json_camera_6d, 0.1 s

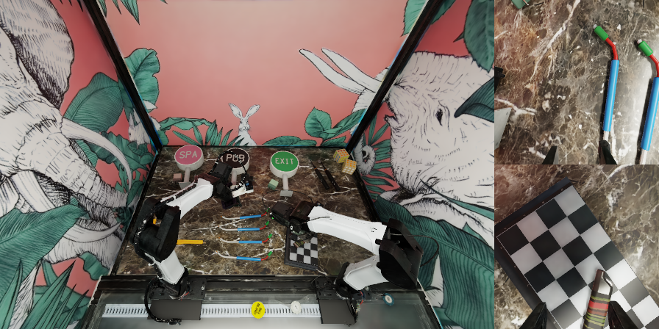R 229 260 814, 34 33 88, 69 55 -47, 47. L -42 164 891, 46 44 77, 26 76 -59, 30. Camera 892, 1 -64 -77
{"right": {"position": [0.229, 0.260, 0.814], "rotation": [0.640, -0.767, 0.039, 0.689, 0.550, -0.472], "gripper": 0.047}, "left": {"position": [-0.042, 0.164, 0.891], "rotation": [0.846, -0.478, -0.238, 0.263, 0.761, -0.592], "gripper": 0.030}}

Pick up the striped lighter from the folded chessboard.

{"right": {"position": [0.227, 0.278, 0.795], "rotation": [0.694, -0.718, 0.055, 0.622, 0.558, -0.550], "gripper": 0.046}, "left": {"position": [-0.058, 0.193, 0.886], "rotation": [0.864, -0.424, -0.271, 0.169, 0.751, -0.638], "gripper": 0.030}}
